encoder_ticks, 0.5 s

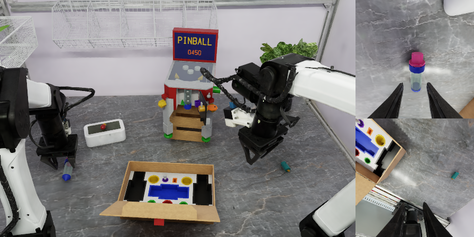R joints 32 73 68 -79 0 -4, 187 -190 165, 7 5 -100, 57 -82 0, 36. L joints 5 98 62 -50 0 1, 308 331 43, 7 1 -100, 8 -100 0, 44. Camera -357 22 678, 81 -3 -58, -4 -100 0
2411,2884,2821,1147,2047,2007,36,2110,3161,2754,1484,2050,2054,44

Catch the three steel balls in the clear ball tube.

2411,2884,2821,1147,2047,2007,36,2104,3179,2718,1549,2050,2060,44
